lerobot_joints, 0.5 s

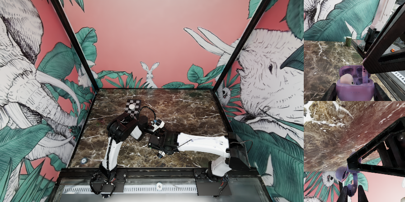R joints 73 94 72 -69 42 -69, 189 -62 157, 64 -21 -74, 53 82 22, 13. L joints -35 123 42 78 76 -8, 211 -49 113, -37 -93 -1, -91 36 19, 49. Camera -121 62 880, 63 -1 -77, -1 -100 1
{"right_j1.pos": 73.1, "right_j2.pos": 93.9, "right_j3.pos": 72.1, "right_j4.pos": -69.2, "right_j5.pos": 42.1, "right_j6.pos": -68.8, "right_grip.pos": 14, "left_j1.pos": -35.0, "left_j2.pos": 123.0, "left_j3.pos": 42.3, "left_j4.pos": 78.0, "left_j5.pos": 75.9, "left_j6.pos": -7.8, "left_grip.pos": 53}

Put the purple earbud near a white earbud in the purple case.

{"right_j1.pos": 72.4, "right_j2.pos": 93.9, "right_j3.pos": 70.7, "right_j4.pos": -66.9, "right_j5.pos": 42.0, "right_j6.pos": -65.7, "right_grip.pos": 10, "left_j1.pos": -35.0, "left_j2.pos": 123.0, "left_j3.pos": 42.3, "left_j4.pos": 78.0, "left_j5.pos": 76.2, "left_j6.pos": -7.8, "left_grip.pos": 8}
